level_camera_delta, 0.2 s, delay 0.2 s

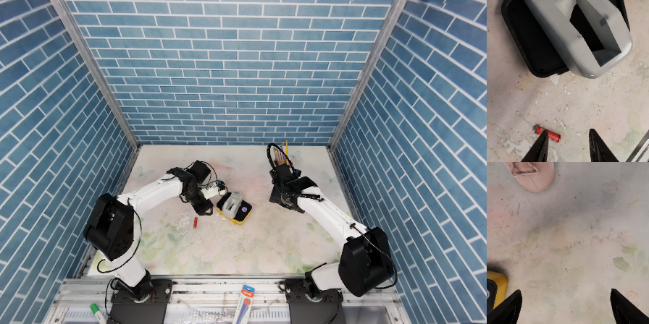R 191 747 432, 17 90 39, 92 -1 -38, 87. L -139 794 415, 29 96 1, 54 -16 -83, 39. Camera 899, 1 76 65, 100 -1 0

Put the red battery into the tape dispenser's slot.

R500500500500500500501 L464505504538430504495
